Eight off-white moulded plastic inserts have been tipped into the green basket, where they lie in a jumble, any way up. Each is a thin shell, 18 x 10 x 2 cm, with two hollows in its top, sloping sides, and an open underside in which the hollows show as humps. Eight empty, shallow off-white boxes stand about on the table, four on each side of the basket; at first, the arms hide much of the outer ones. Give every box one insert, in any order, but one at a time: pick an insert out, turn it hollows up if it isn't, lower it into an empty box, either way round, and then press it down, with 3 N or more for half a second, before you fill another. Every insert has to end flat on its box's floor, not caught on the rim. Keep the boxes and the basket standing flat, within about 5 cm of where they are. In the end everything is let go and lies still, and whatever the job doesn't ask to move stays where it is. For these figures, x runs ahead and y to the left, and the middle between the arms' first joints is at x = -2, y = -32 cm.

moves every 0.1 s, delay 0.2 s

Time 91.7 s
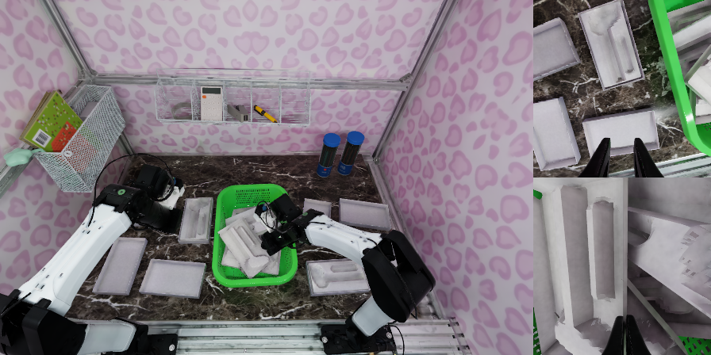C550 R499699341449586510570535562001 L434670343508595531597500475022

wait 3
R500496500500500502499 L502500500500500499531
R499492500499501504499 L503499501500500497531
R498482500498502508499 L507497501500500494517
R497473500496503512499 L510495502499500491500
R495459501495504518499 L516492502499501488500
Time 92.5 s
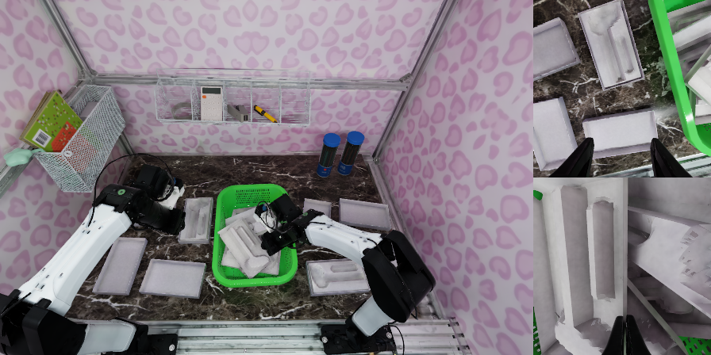C550 R499699340448585509570536562001 L434670344509595531597499475052

R493450502494506522499 L519489503499501485500
R490446503492506527499 L524485505499501481500
R487443504491506531499 L528482507499500478500
R484449507491506533499 L532480508499501475500
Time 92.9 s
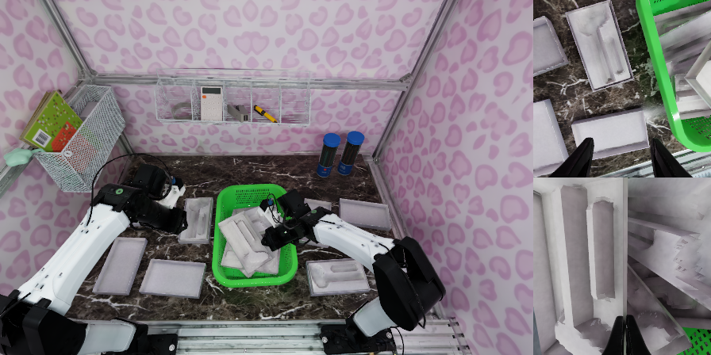C550 R498689341435576508566551555001 L437669343520593530596488475052

R483455507492506535499 L535479508498501473500
R483464507492504533499 L536479509497501471500
R484466509494504532499 L537477510497502470500
R485464512496503530499 L538475511497502470500
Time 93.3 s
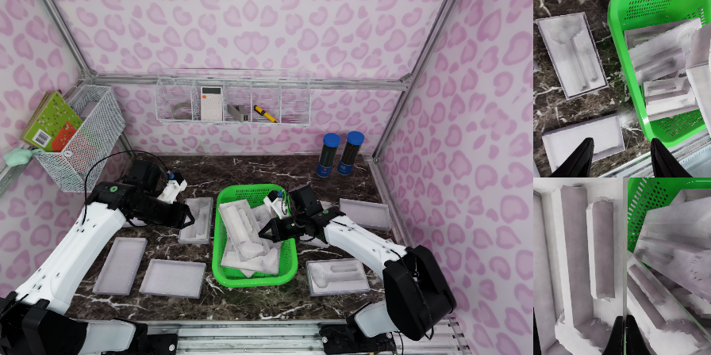C550 R496682341417556506553573542001 L445664344540587529591466475052

R487465513498502528499 L538473511497503469500
R490467514498502525499 L537471512497503469500
R491471514498502523499 L536470512497503469500
R493473512498501522499 L535469513496504469500
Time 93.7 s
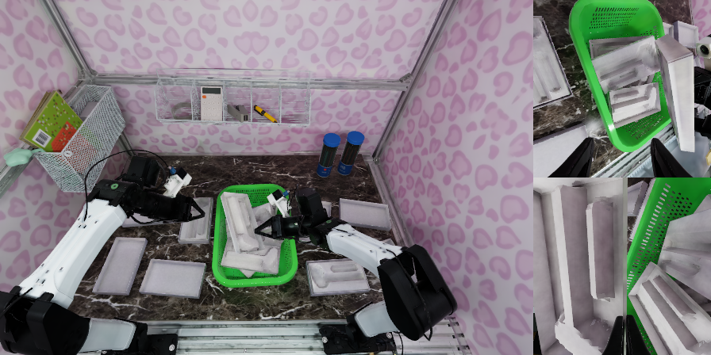C550 R493677344407535507535587534001 L454659346562574526578442477052

R495473511499501521499 L534468513496505469500
R497473511500501520499 L531470514495505471500
R497472511501502519499 L529470514495505472500
R498472510501501518499 L525472512496506475500
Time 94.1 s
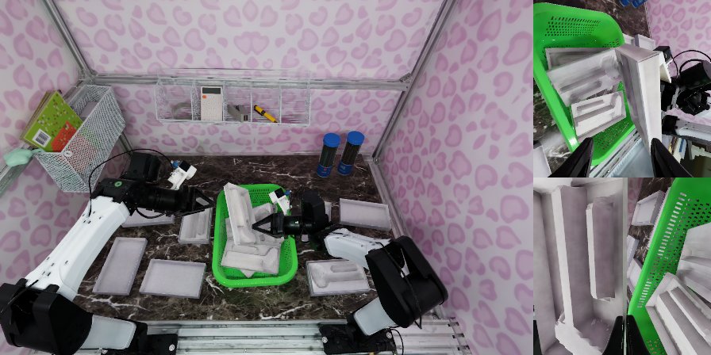C550 R491674346402519508521594527001 L462652350580555523559423478052

R499474509501501517499 L523475511496506477500
R500475508502501515499 L519480509496506481500
R501477507502501513499 L516484508496506484500
R502479505503501510499 L513488506497506487500
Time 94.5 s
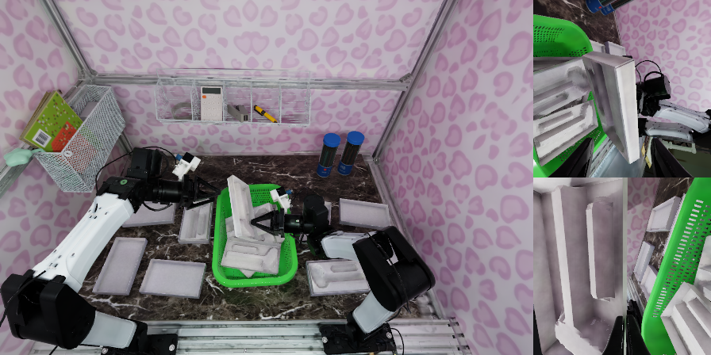C550 R490671348401506509508597523001 L468644353591538520541411479052

R502482505503501508499 L511491504497505490500
R502487504503501506499 L509495502498505493500
R502490504502501504499 L507497501498504495500
R502493504502502503499 L506500501498503496500
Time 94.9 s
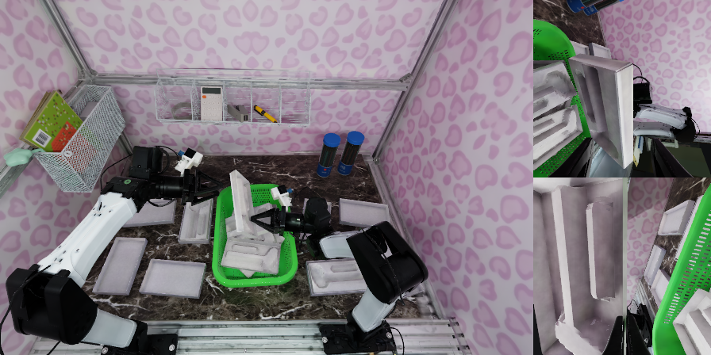C550 R490668348400499509501597523001 L470641355594529517533408480052

R502493504502502503499 L505501501498503497500
R502495504502501502499 L505502501499503498500
R501497503 L505501501499503498500
R500499502 L504501501499503498500
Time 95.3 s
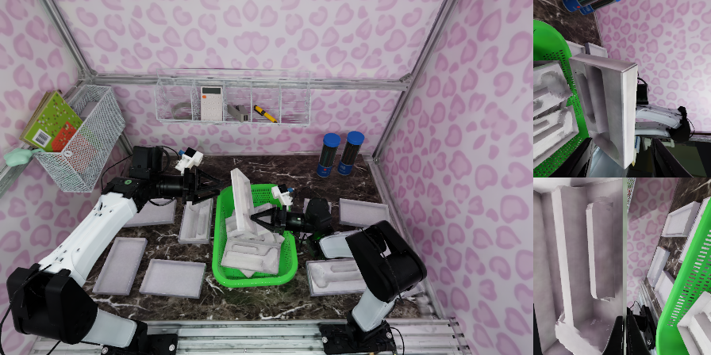C550 R491666348401497510499597524001 L470641355595528517531407481052

L503500501
L502498500
L501497499
L501497500
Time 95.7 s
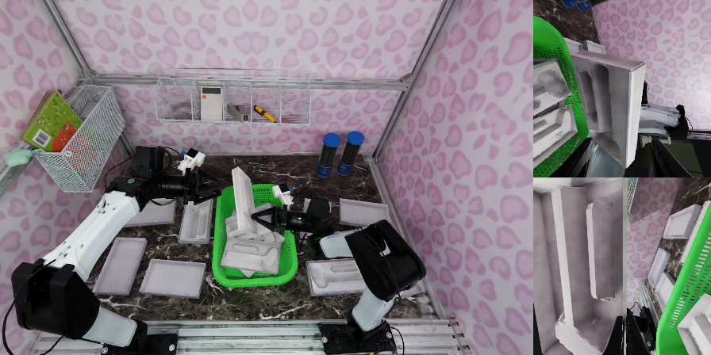C550 R491666349401496510499597524001 L471642356595527514529406482052

L501498500
L501498500
hold
L500498500
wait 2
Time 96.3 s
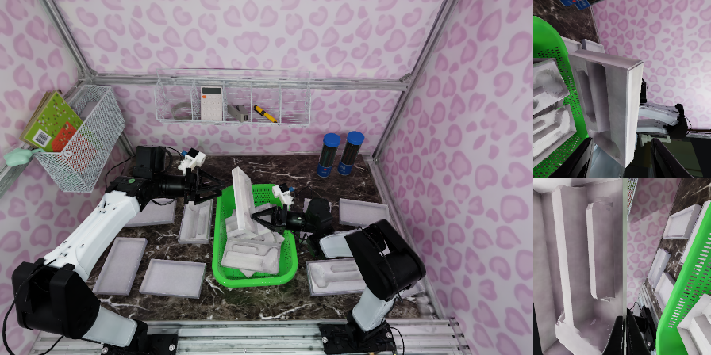C550 R491666349401496510499597525001 L471641355596526514528406481052

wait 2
L509503500501499501500
L517506500
L517508501
L515510503500497502500
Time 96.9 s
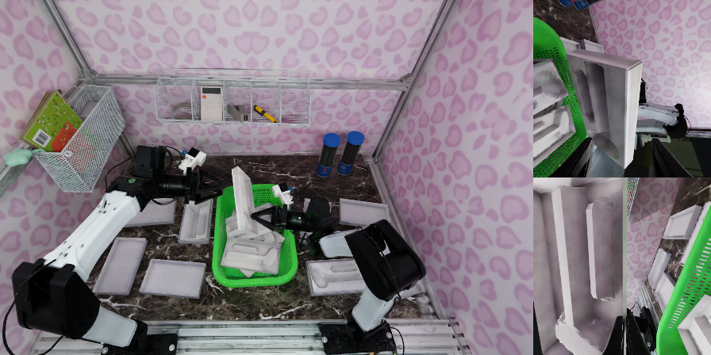C550 R491666349401496510499597525001 L474640355596526513528406479052

L511510506499495501500
L508510506499495501500
L507511506499495501500
L506509506499495501500
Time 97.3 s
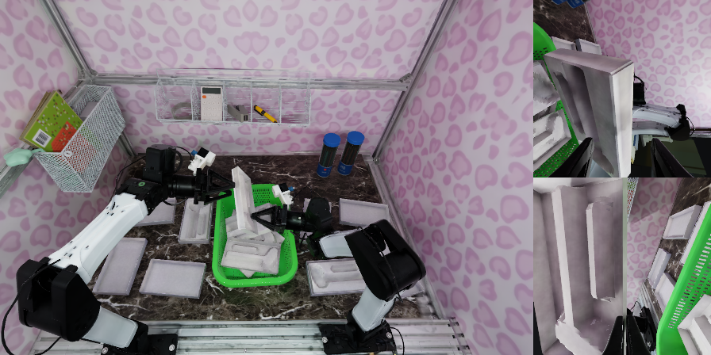C550 R491666349401496510499597525001 L479641355596526513528406479052

L507509505500495501500
L506510505499496501500
L505509506499495500500
L504506507500494500500
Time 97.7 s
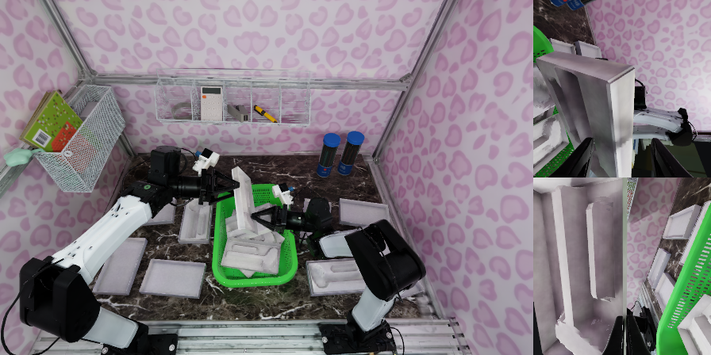C550 R491666349401497510499597524001 L482642355596525515528406479052

L506506507500495499500
L505504505501496500500
L502504504
L500504503
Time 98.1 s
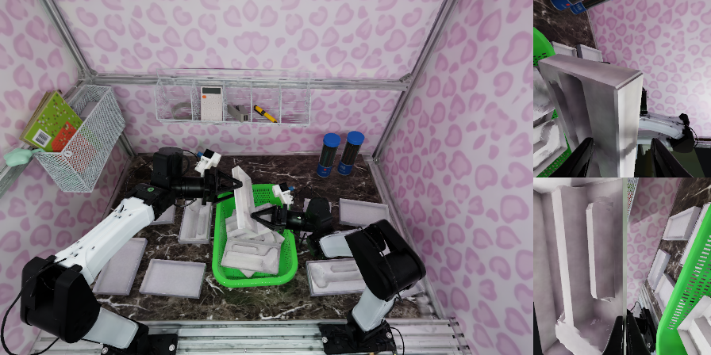C550 R491666350401496511499597525001 L483643357595525518528406480052

L500504503
L500504503
L500504502
L499504502
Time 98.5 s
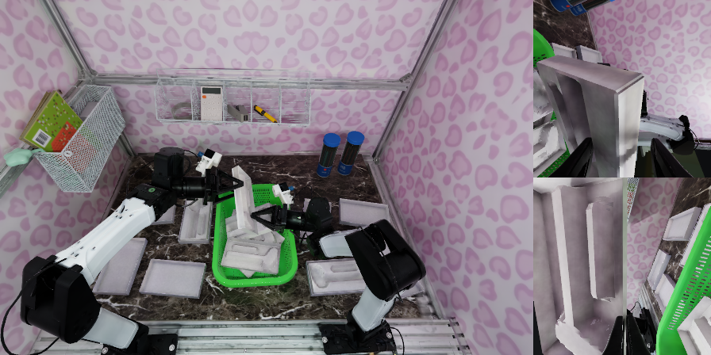C550 R491666350401496511499597525001 L483642357595525519528406480052

L499504501
L499503500
L499502500
hold
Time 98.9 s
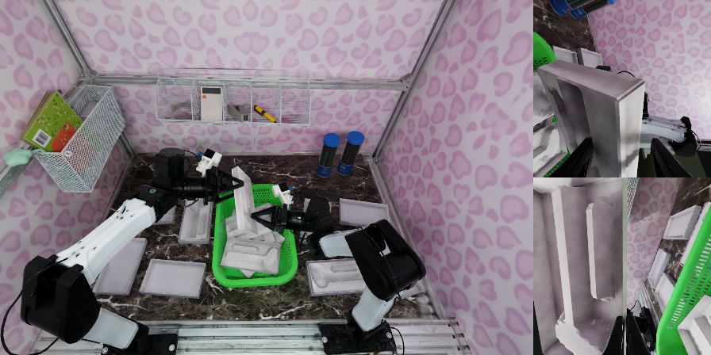C550 R491666349401496510499597525001 L483643358595525520529406479052

hold
hold
L499501499499500500460
L500500499499500500460
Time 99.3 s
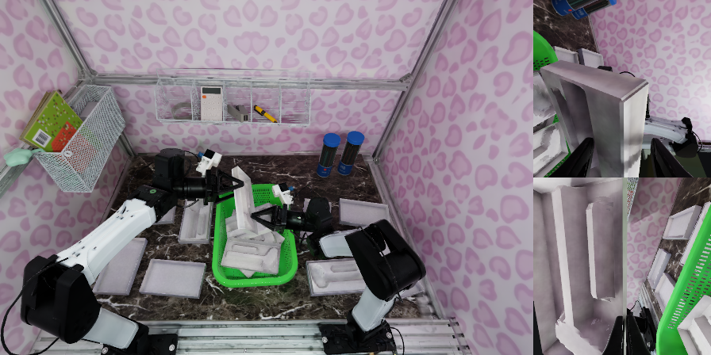C550 R491666349401496510499597525001 L483643358595525520529406480052

L500499499500501499464
L500498499500501499466
L500498499500501499466
L500498499500501499466
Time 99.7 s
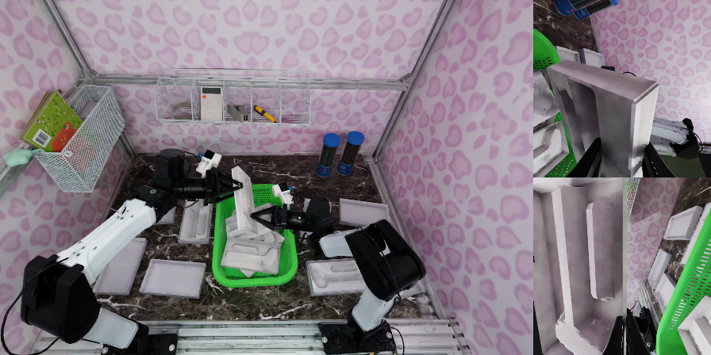C550 R491666349401496510499597526001 L483644358594525521530406481035

L500498499
L500498499
L500498498
L501498498
L501498498
L501498499
L500498499
L500498499
L501498498
L501498498
L501498499
L500498499
L500498499
L500498499
L501498499
L501498499
L501498499
L500498499
L500498499
R500501501500501500514 L500498499
R500500500500501500507 L501498499
R501500501
R501499502
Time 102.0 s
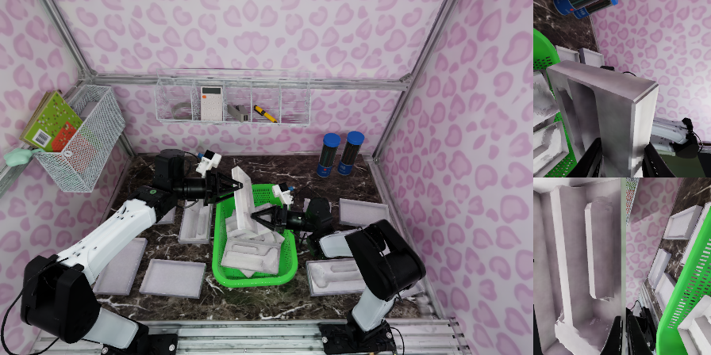C550 R491666349401496510499597525010 L483644357595525520528406480035

hold
hold
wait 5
R500501501499500500522
R500501501499500500522
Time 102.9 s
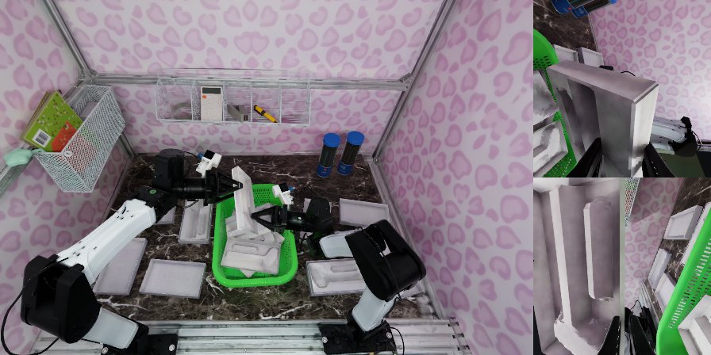C550 R491666349401496510499597526006 L483644357595525520528406480035

R499498499501499500512
R499494498503499501500 L499501502
R499494498503498501500 L499501502
R500494498503499501500 L499501502
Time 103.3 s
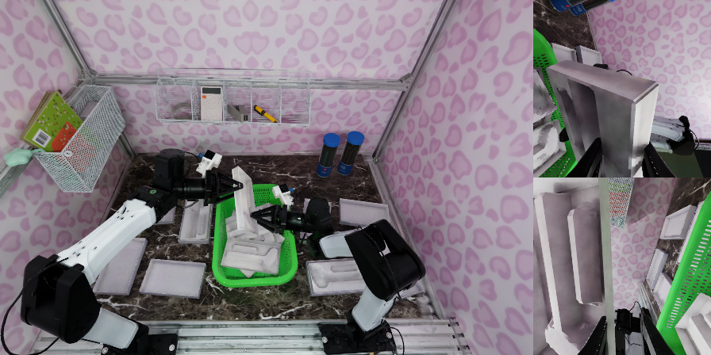C550 R491667350401498512500597522028 L483643357595524519527406481035

R507493498503499501500 L495502502
R514492497503498501500 L490503503
R518492497503499500500 L485506500500498504490
R519493496503499498500 L481510497499498506490
R515494495504500495500 L475516493498496510490
R511496495504500493500 L471521490497496513490
R510501495504500491500 L465529486496495518490
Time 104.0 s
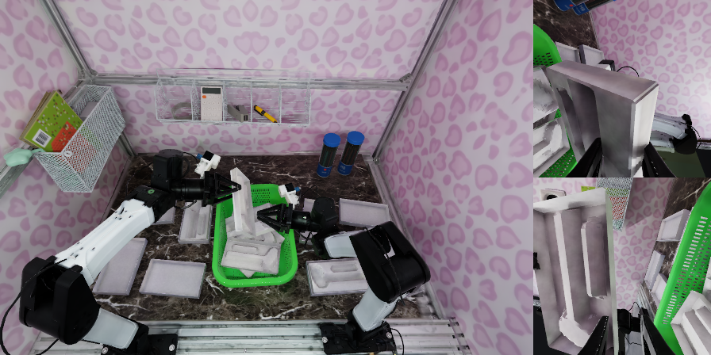C550 R496667351401500514503597522028 L481645356594527519531407481035

R511505496503501489500 L460536483494494522490
R512506497503501488500 L451543481492494527490
R513503498504501487500 L445548478491494530490
R513501500505502486500 L437553476490495534490
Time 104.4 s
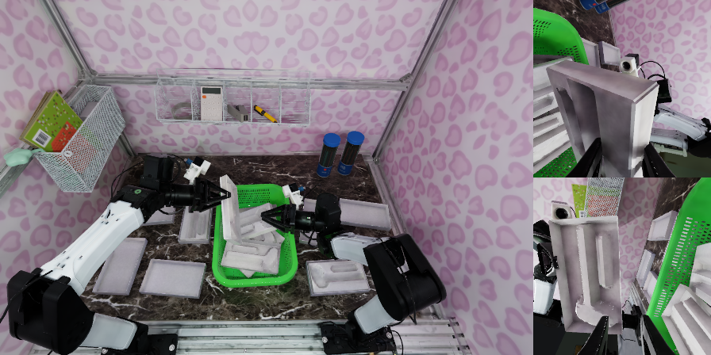C550 R499669350402510516513597523028 L471650352588542522546412484035

R514501501505502486500 L433558473488497537490
R515503500505503485500 L428558472486499539490
R517504500504503484500 L425556472485501539490
R518503499504503482500 L421555474483503539490
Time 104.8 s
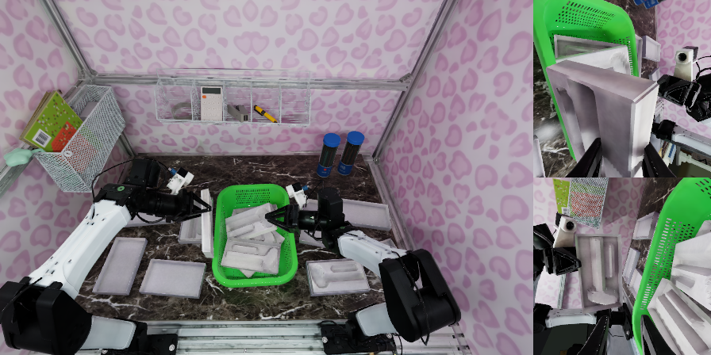C550 R503670350404522519527593524028 L454662348570567523570429492035

R520501499504503481500 L419556475481504539490
R523501498504502479500 L418554475480505539490
R527502497504502477500 L418550474479506538490
R531503496503502474500 L417545474478506538490
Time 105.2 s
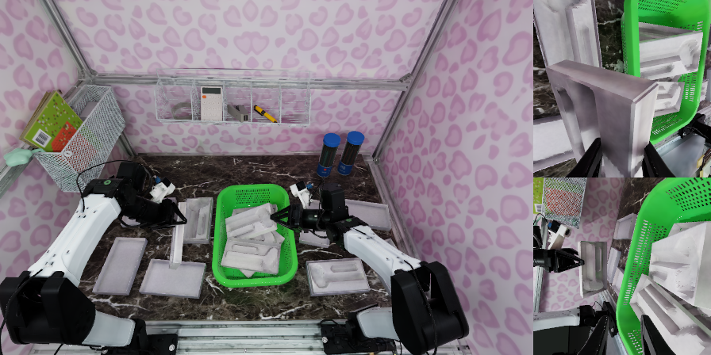C550 R508671350411539523544586525028 L432675345543589516590457498035

R535503495503503472500 L416542474478506537490
R540502494503502470500 L419539475478506535490
R544501493503502468500 L423536476478506533490
R546500492502502466500 L433533476479505529490
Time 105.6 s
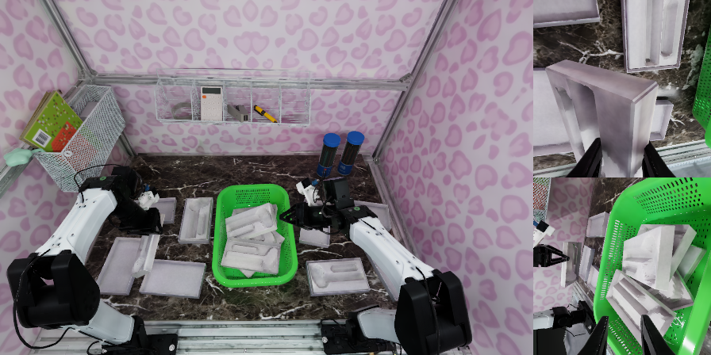C550 R517672351425560527566571525028 L410686343511599504599489499035

R548499492501502465500 L442530478480504525490
R550498492501502465500 L454524478483503520490
R552497493501502465500 L463521477484503515490
R550498493500502467500 L475516477486502510490
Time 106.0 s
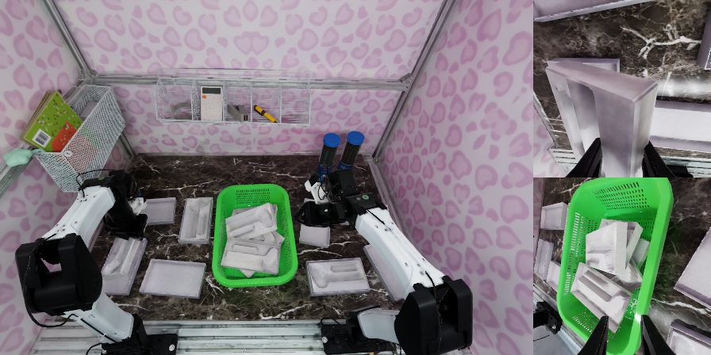C550 R529672351449581530586545524028 L394693342487599494599513496035

R547498494499501469500 L483513478487501507490
R540497495499501473500 L489512478487500504490
R535497496499501477500 L491512478487500503490
R527497497499501482500 L493512478487500502490
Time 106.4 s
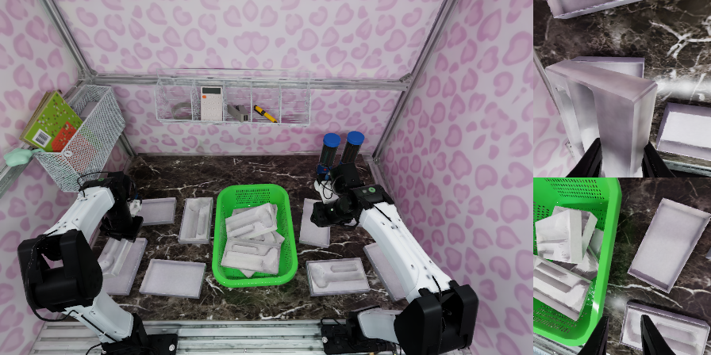C550 R542672350476592531596517523028 L390694342480598492598520494034

R521495498500501486500 L493511478488500502490
R513495500500500492500 L494509479489499501490
R507495500501500496500 L497505483492499501490
R503495501 L499502490495500500490
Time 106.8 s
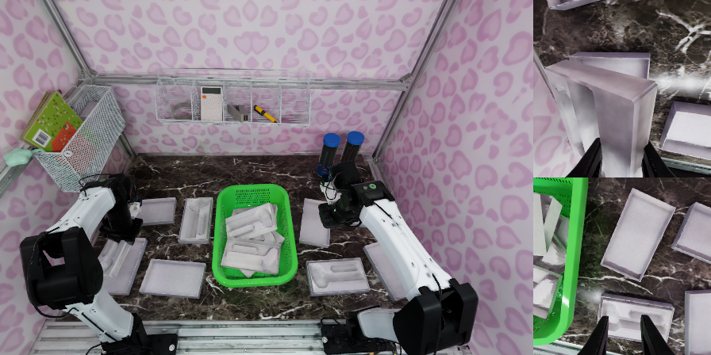C550 R549672349491595530598502522028 L388696339479597486598521493034

R501495501 L501500495
R501495501
R500495501
R500495501
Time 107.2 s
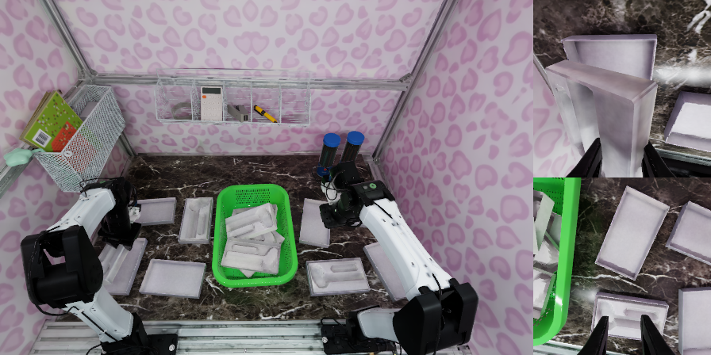C550 R549672349493595530597500522028 L388697337478596482598521492034

R500495501
R500497500
hold
hold
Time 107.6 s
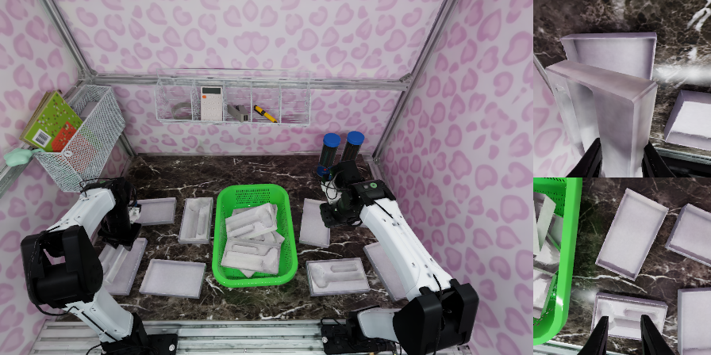C550 R549671349493595531597500523028 L388697336478596481598521492034

hold
L501505502502499500490
L501510502503498500490
L501515503504498500490
L501515506505497500490
L499514510507497501490
L497513512508498502490
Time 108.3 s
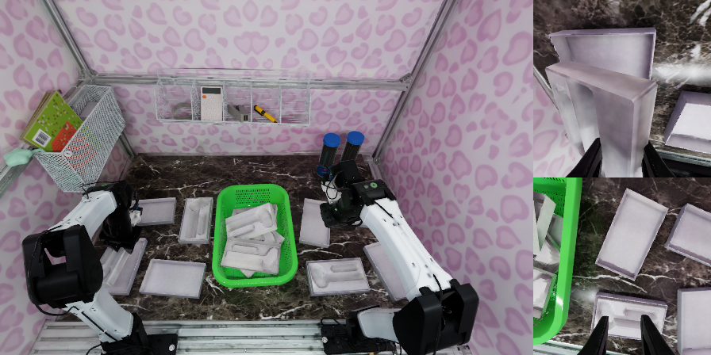C550 R550671349493595531597500523028 L388700335478596480598520492034

L497512512508498502490
L496511511507498503490
L496506511506498503490
L495505511506498503490
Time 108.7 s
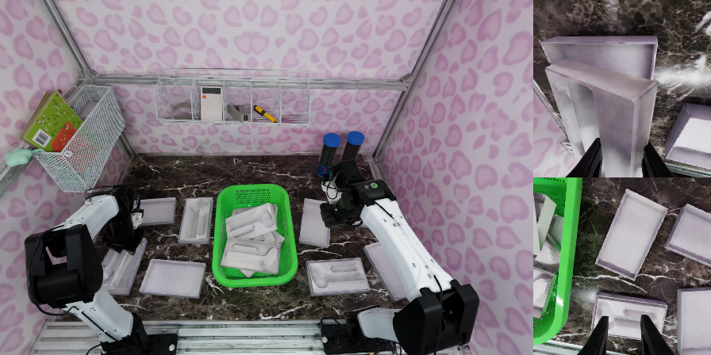C550 R550671349493595531597500523028 L388704336478596484597521493034

L494505511506499504490
L493506511507499504490
L494505510506499504490
L495502509505499503490
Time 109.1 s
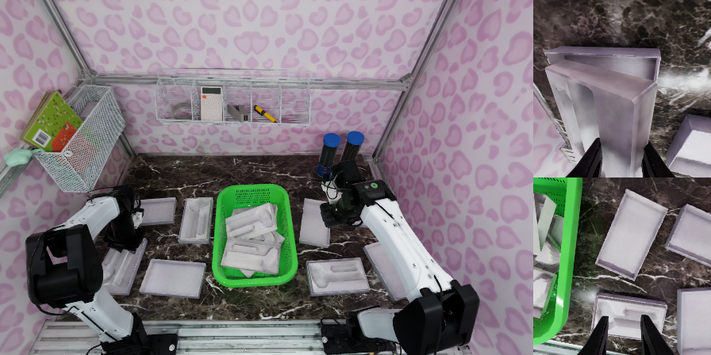C550 R550671349493595531597500523028 L387706338476596487597523494034

L495500508504499503490
L496500506503499502490
L497500505503499502490
L497500505503499502490
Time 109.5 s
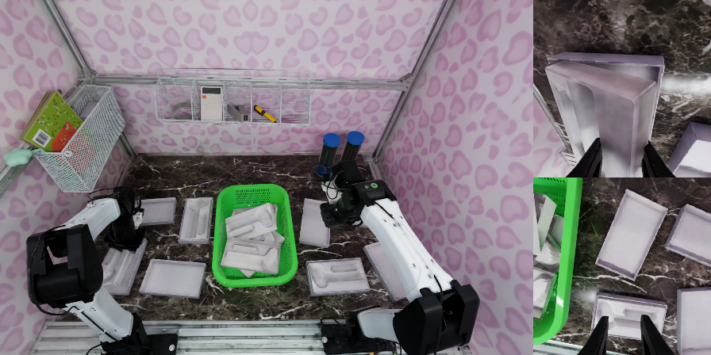C550 R550671349493595531597500523028 L387707339475596489597525495034

L497500504502499502490
L498499503
hold
hold
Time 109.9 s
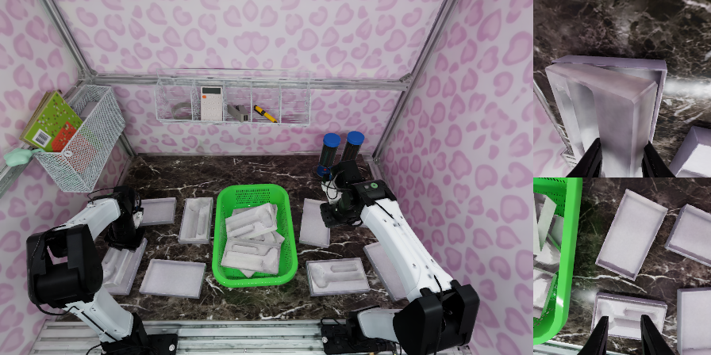C550 R550671349493595531597500523028 L386707340474596491596526496034

hold
hold
L500501502501500500490
L499503503502500500490
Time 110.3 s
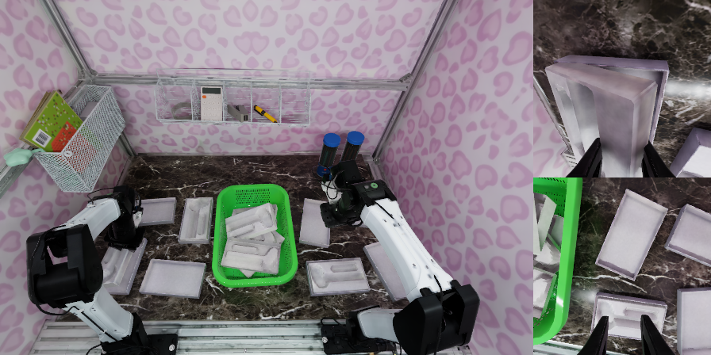C550 R550671349493595531597500523028 L386707340473596491596527496034

L499507503503500501490
L500510502
L500509500
L500507501502501501490
L499508500
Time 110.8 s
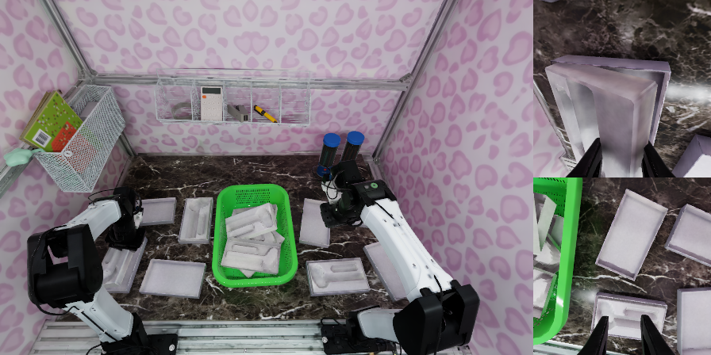C550 R550671349493595531597500523028 L385708340472596493596527497034

L500507499502501501490
L500504499
L500503499503501501490
L501503497503501500490
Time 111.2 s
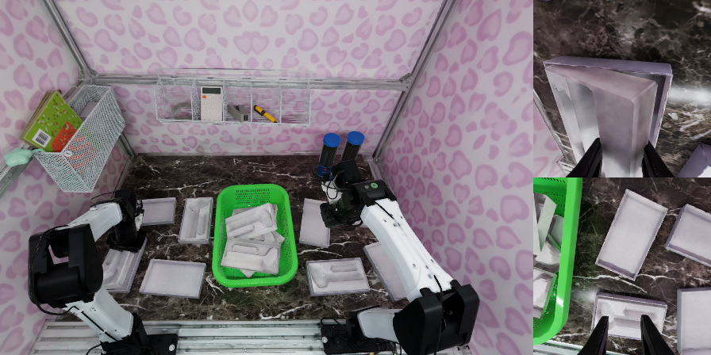C550 R550671349493595531597500523028 L385711341471595495596529498034

L502503496503501499490
L502503496503501498490
L502502496
L503501496
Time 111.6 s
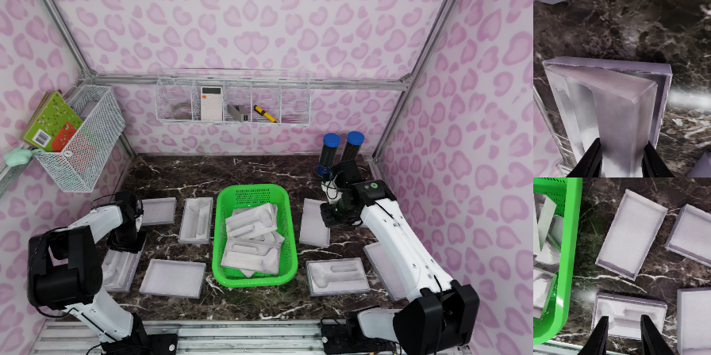C550 R550671349493595531597500523028 L384712341469595498595531499034

L503501497
L503501497
L503500497
L503500498
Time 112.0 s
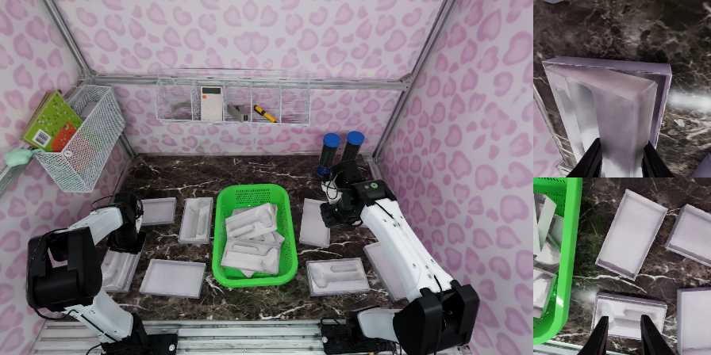C550 R550671349493595531597500523028 L384712340468595498595532498034

L503500499
L503500500
L503501500
L503501500
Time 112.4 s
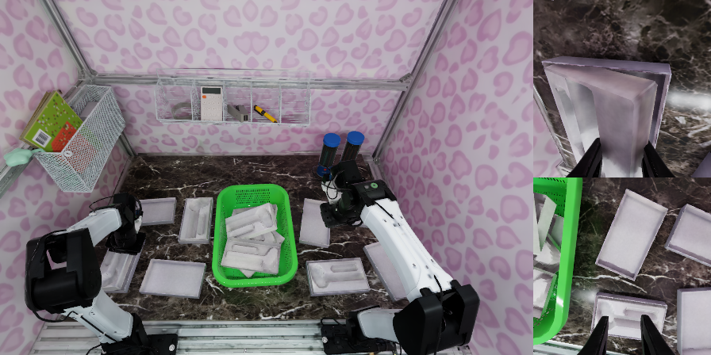C550 R550671349493595531597500523028 L384712340469595499595531498034

L503500500
L503500500
L503500500
L503501500
L502501500
L502501500
L502501500
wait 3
L501499501500500500520
L500499501501500500520
L499494501501500500518
L494488500500500503500
L486487500499500505500
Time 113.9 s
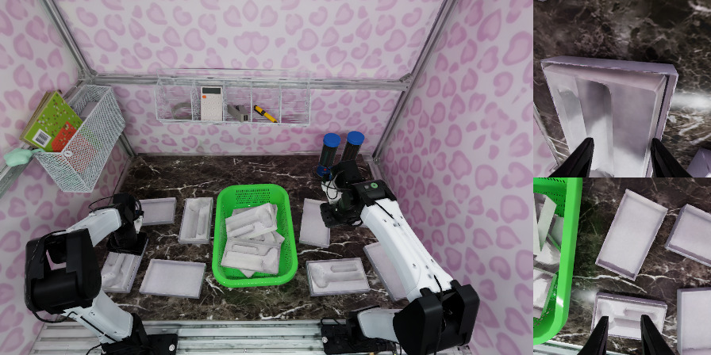C550 R550671349493595531597500523028 L386712340474597500597526498053

L478485501500500507500
L473487504501500508500
L472490507501501509500
L476495508501502509500
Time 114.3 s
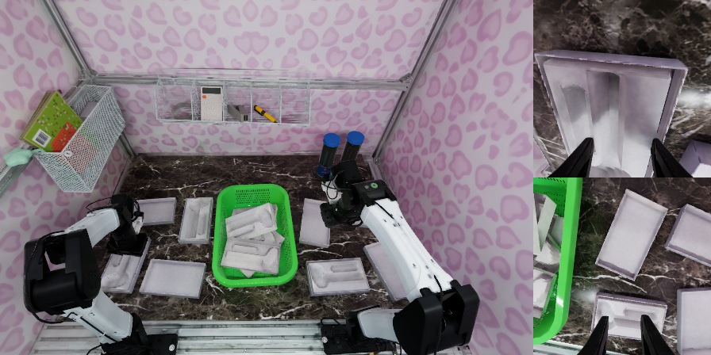C550 R550671349493595531597500523028 L386712338479598498598521500053

L479498509501503510500
L481501509501503510500
L482504507500502510500
L482507504499502509500
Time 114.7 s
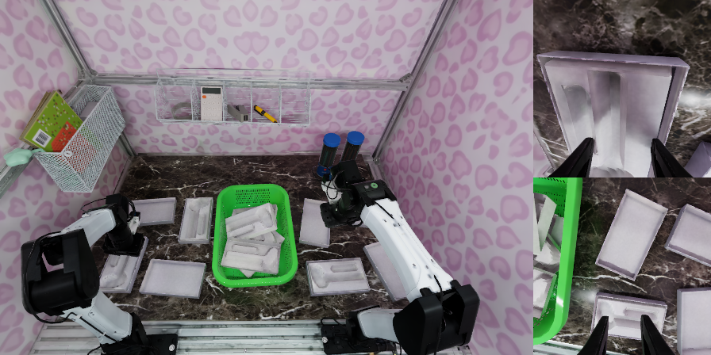C550 R550671349493595531597500523028 L385712339478598500598522500053

L483508503498501509500
L483506503498501509500
L483504503499501509500
L483504502498501509500
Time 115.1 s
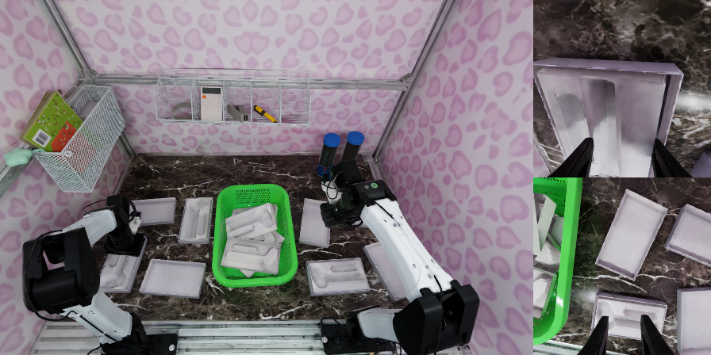C550 R550671349493595531597500523028 L384714339478598500598522500053

L483504501498501509500
L483503501498501509500
L483503501498501509500
L483503501498501509500
L484503501498501509500
L484503501498501509500
L484503501498501509500
L484503501498501509500
L484503501498501509500
L484503501498501509500
L484503501498501509500
L484503501498501509500
L484503501498501509500
L484503501498501509500
L492495501499500504500
L500486501501500500500
L500480501
L497473502
L489472503501500504500
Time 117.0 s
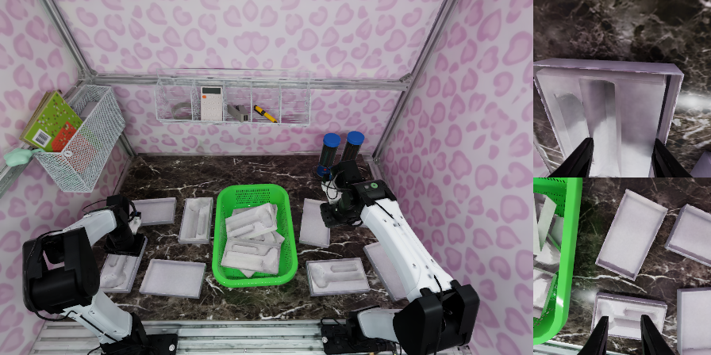C550 R550671349493595531597500523028 L385714339481598500598519499053

L482474504501500505500
L479485503501500506500
L480494502500501506500
L484500502500501506500
